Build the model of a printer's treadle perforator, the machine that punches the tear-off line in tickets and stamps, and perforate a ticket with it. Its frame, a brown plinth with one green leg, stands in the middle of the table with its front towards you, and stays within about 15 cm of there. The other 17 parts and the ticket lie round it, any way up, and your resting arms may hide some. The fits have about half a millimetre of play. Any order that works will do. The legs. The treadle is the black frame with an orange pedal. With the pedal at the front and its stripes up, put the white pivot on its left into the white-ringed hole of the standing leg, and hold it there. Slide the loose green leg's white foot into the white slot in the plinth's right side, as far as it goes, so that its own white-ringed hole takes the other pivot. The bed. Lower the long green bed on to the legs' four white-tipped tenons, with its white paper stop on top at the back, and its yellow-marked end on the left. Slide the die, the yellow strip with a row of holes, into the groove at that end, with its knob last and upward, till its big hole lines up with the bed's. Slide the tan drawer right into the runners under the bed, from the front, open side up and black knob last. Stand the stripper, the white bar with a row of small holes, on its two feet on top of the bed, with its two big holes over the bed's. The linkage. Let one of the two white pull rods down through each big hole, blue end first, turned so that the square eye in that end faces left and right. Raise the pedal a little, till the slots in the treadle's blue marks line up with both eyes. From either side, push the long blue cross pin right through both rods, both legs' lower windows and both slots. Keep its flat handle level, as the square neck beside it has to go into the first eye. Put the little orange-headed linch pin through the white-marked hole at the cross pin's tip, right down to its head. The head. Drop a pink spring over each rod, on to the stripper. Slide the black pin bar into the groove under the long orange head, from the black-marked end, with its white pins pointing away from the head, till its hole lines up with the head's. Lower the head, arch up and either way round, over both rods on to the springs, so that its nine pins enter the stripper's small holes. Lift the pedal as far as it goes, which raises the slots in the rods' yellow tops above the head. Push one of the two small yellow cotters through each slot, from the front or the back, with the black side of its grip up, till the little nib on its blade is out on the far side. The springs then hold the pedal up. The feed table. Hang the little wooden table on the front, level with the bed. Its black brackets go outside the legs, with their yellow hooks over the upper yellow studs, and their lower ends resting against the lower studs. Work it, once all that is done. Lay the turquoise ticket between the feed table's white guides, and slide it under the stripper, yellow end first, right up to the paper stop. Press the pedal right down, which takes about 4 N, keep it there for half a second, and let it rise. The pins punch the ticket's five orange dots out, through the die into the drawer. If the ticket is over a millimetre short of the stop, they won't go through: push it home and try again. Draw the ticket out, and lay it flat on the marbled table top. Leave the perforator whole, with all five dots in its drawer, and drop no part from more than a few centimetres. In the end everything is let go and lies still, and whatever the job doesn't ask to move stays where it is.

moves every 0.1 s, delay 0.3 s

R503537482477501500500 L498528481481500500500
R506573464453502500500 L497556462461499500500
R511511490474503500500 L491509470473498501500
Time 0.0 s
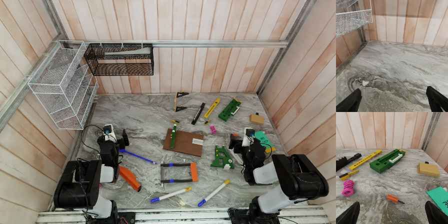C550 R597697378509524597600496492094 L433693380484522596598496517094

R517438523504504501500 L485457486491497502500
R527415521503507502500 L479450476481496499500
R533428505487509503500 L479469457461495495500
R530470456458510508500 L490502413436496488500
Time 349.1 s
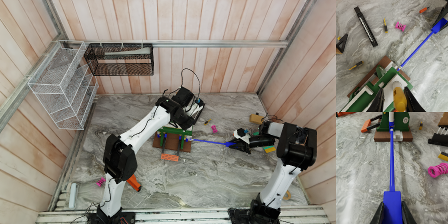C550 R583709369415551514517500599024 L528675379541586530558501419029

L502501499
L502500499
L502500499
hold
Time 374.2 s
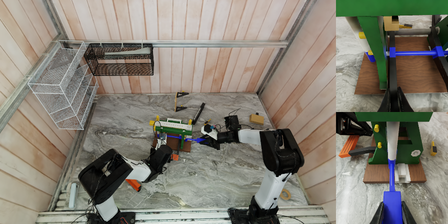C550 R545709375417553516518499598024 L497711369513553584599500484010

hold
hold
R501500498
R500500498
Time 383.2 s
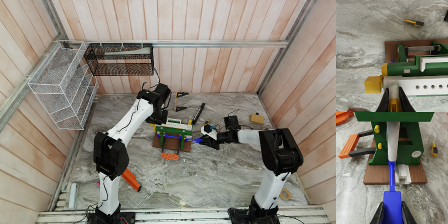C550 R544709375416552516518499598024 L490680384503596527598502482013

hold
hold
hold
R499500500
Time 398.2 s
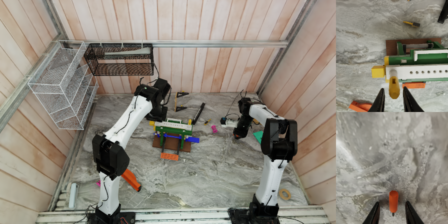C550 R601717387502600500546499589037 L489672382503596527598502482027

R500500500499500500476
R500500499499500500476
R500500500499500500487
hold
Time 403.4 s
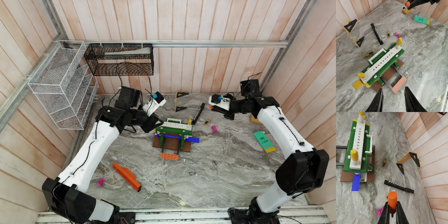C550 R551657388432559544519456588010 L495648364566564539556493417031

R439465455540471517491 L501468484555527490500
R441473448533471516491 L500470485556524492500
R448484449523474513491 L500474486556521495505
R455492453516477510491 L500477486556519497505
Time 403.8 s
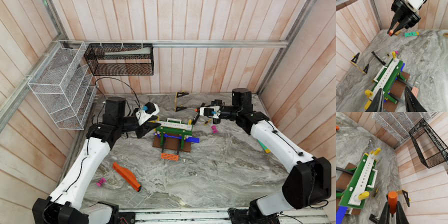C550 R532650379413532538505429571010 L493644361583538541535522409031

R465493463511483508491 L504483485551517498500
R471494471509486507491 L507489484546516498500
R482492484508491506491 L515501482535518499500
R490493492506495505491 L521511483525519500500
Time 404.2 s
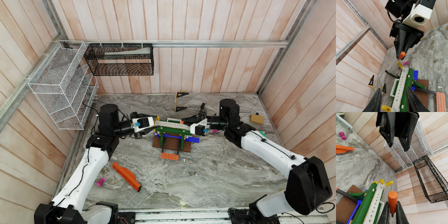C550 R515651364404519519496420560010 L493643359591516537521559422036

R495496498504497504491 L524516486517517500500
R496498498503497503491 L524516488512514500500
R496499498503497503491 L515508490509509500500
R496499498503497503491 L507501491507506500500
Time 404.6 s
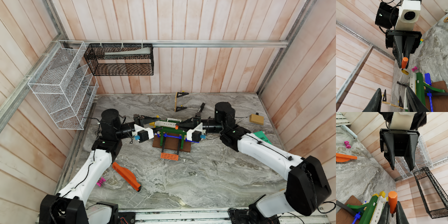C550 R510650359402515512494417555010 L497645357596506526512579440036

R496500498502498502491 L501499492505504499500
R497499499 L501499493504503499500
R499497499 L500500494503503499500
L500501494
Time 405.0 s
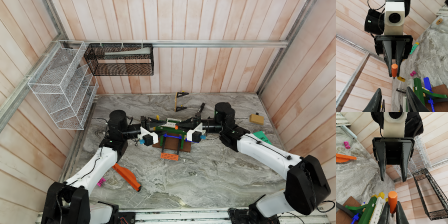C550 R510650358402514511494416554010 L501648356598505519507583444036

L500502494
L500502496
L500501498
hold
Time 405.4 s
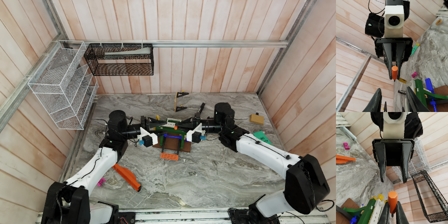C550 R509649358401512510495415553010 L502647355598504517506584446036

hold
hold
hold
L507498503
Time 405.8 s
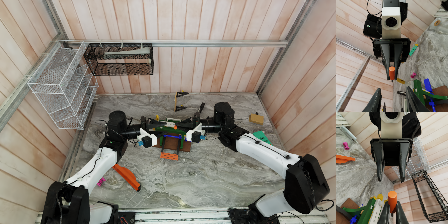C550 R509649358401512510495415553010 L502648354599503516506584446036

L514497505501499499500
L517496507
L516497511501497499500
L512496512500496499500
L510494512500496499500
L509492510500497499500
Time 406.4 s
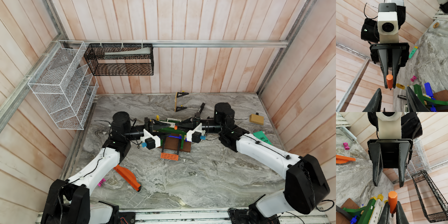C550 R509649358401512510495415553010 L506648353599503513504585447036

L509492509
L510493508500499499500
L510493507
L507493508
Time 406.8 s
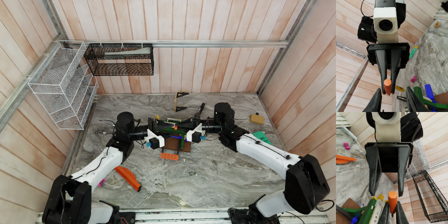C550 R509649358401513510495415553010 L509649354599503514505584447036

L504492508
L502492509
L502492509
L501494507
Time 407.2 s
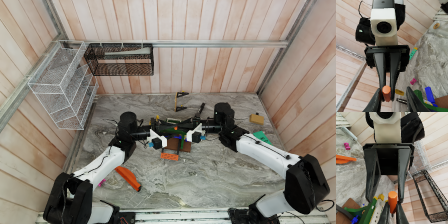C550 R509650358401513510494416553010 L511649353599503512504584446036

L501497504
hold
hold
hold
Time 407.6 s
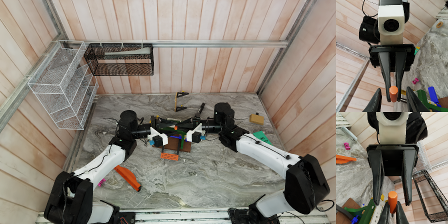C550 R509650358401513510494416553010 L511648355599503514505585447036

L500499499500500500478
L500500499500500500478
L500500499500500500488
L499499500501500500493
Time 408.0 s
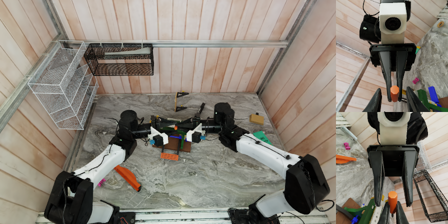C550 R509650358401513510494416553010 L512648356599503515506584446031

L499499500501500500493
L499499500501500500493
hold
hold
L499499500501500500480
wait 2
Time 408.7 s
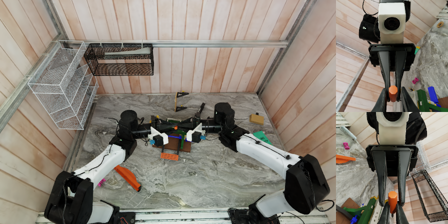C550 R509649358401512510495415553010 L512648356599503515506584446021

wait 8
L500499499500500500519
L500499499500500500520
L500499499500500500517
hold
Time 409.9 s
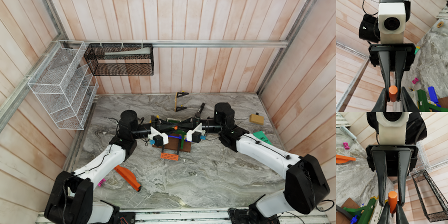C550 R509649358401512510495415553010 L512648356599503515506584446021

hold
hold
hold
hold
